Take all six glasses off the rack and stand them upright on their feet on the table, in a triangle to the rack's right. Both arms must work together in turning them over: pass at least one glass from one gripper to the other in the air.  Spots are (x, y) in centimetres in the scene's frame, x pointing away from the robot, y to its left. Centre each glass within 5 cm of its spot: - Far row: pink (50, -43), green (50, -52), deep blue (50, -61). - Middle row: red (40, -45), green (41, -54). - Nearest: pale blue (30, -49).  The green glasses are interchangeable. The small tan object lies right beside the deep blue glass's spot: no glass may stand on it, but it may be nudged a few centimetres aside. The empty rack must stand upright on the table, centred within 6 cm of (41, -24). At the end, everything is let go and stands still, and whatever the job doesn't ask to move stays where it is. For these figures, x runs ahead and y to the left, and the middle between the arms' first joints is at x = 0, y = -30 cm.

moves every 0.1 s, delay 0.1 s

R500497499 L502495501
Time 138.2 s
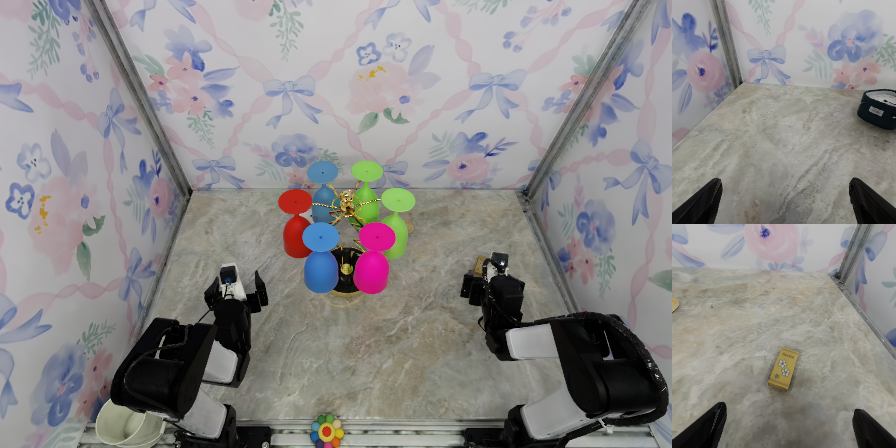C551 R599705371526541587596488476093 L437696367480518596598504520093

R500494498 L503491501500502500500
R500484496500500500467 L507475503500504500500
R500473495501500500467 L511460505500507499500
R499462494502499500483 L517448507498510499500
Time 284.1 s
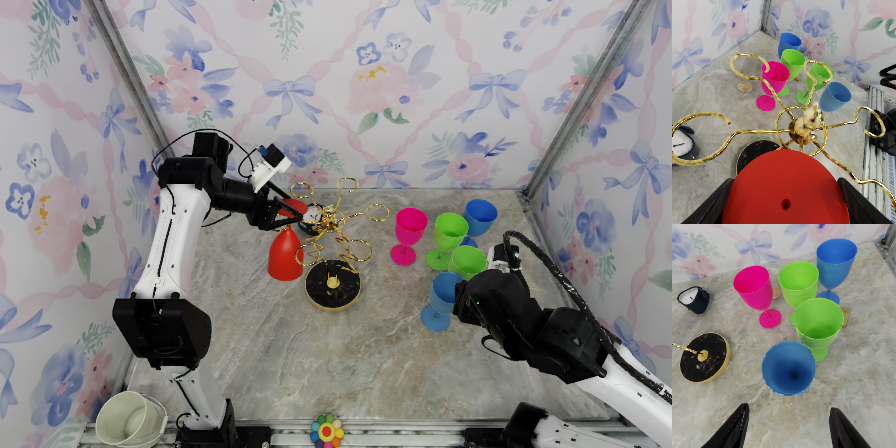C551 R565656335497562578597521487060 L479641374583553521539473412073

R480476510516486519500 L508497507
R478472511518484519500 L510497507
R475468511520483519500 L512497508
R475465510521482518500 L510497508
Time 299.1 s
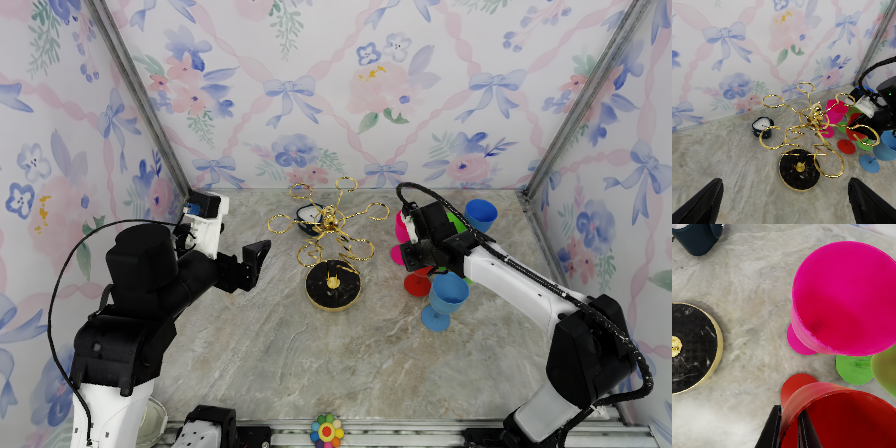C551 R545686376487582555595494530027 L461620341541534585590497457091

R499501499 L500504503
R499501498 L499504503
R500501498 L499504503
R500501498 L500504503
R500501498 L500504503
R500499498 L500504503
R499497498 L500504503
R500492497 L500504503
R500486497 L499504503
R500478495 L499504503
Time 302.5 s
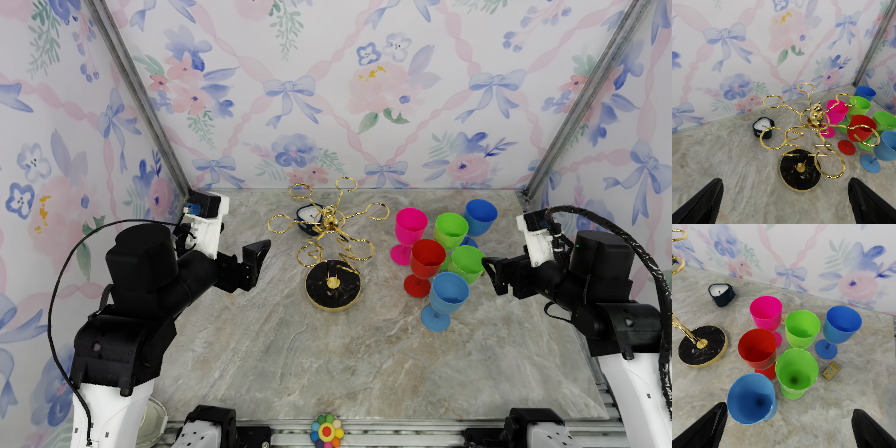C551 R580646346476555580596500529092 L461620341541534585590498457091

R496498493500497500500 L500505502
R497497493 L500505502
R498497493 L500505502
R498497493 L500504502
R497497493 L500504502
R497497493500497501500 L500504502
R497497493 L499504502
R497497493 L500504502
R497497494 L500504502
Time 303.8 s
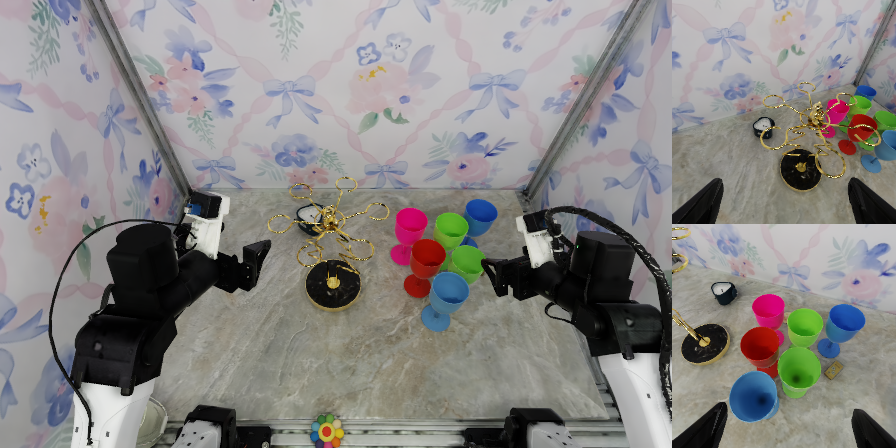C551 R580646346475556579595501530092 L461620342541534585590498457091

R498495495 L500502501
R498495495
R498495495
R498495495
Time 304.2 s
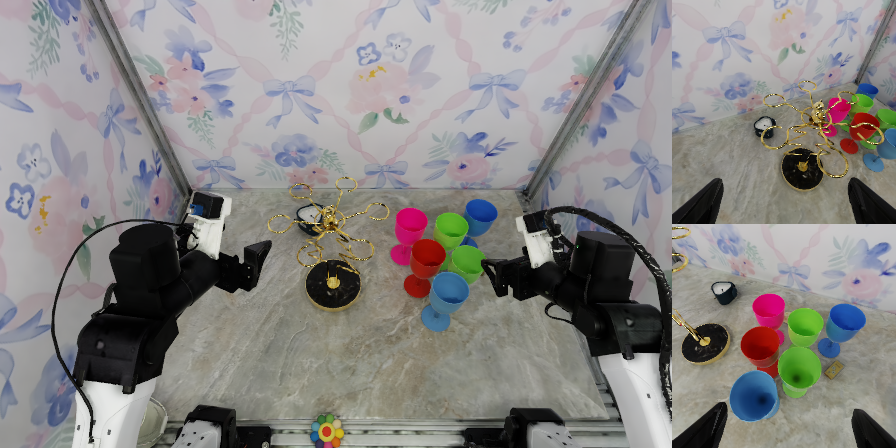C551 R580647346475556579595501530092 L461621342540535585590499457091

R498495495
R499495496
R499496498
R499496499
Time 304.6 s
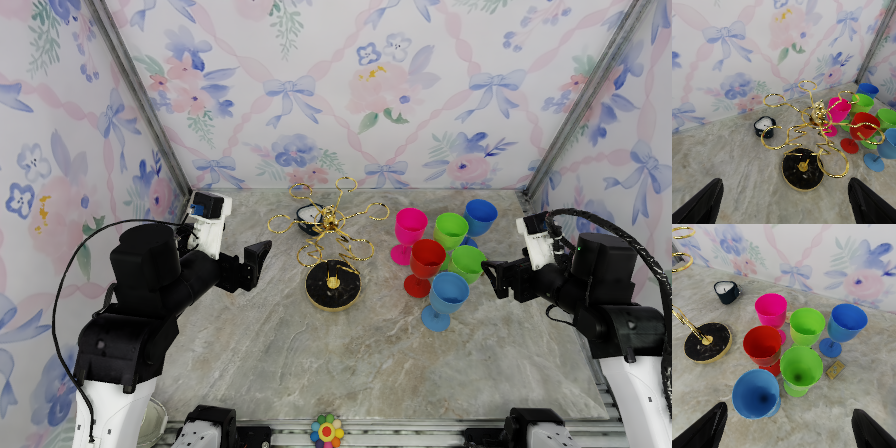C551 R580646345473556579595501531092 L461621342540535585590499457091

R499497500
R499497500
R499496500
R499496500
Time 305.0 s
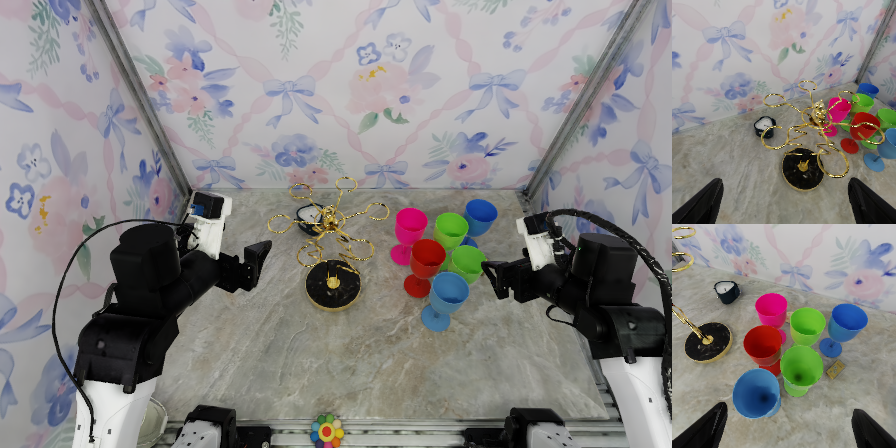C551 R580646345473556579595501531092 L461621342540535585590499457091

R499496500
R500496500
R499496500
R499496500
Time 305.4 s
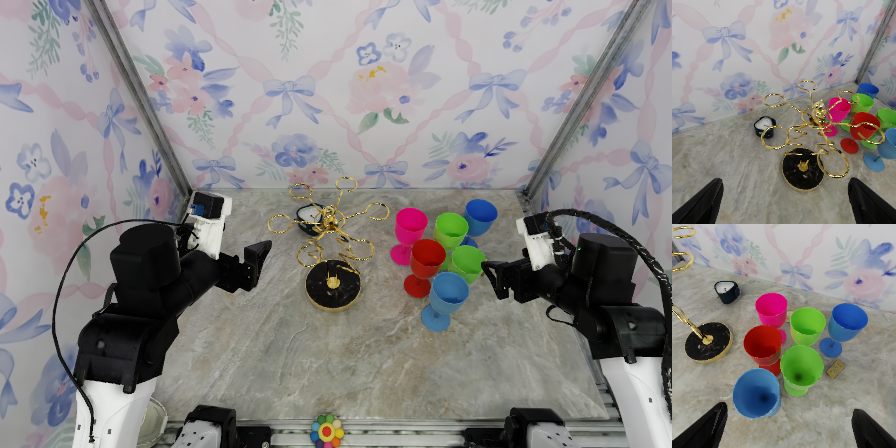C551 R580646345473556579595501531092 L461621342540535585590499457091

R500496500
R500496500
R500496500
R500496501
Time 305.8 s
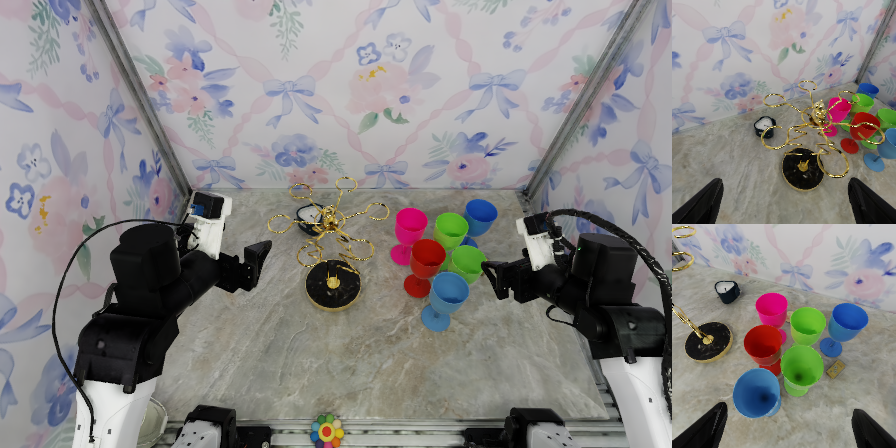C551 R580646345473556579595501531092 L461621342540535585590499457091

done
